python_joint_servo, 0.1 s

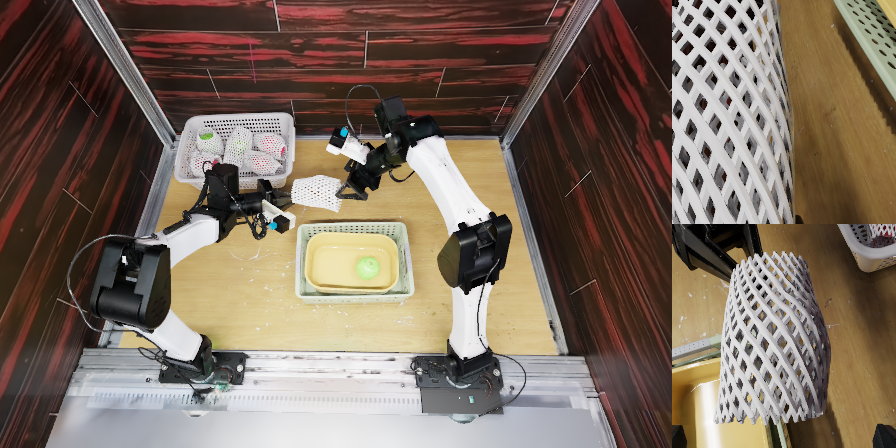R joints 20 119 122 -70 -39 -43, 394 -34 239, 4 69 -72, 96 -24 -17, 87. L joints -12 96 53 13 49 96, 390 97 167, 40 -85 -34, -43 15 -89, 3. Camera -102 -33 916, 49 2 -87, 2 -100 -2
right.servo_j([0.357, 2.077, 2.122, -1.224, -0.683, -0.753])
right.gripper.move(0.087)
left.servo_j([-0.201, 1.673, 0.919, 0.219, 0.862, 1.667])
left.gripper.move(0.003)

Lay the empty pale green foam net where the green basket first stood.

right.servo_j([0.393, 2.091, 2.071, -1.142, -0.667, -0.726])
right.gripper.move(0.089)
left.gripper.move(0.000)
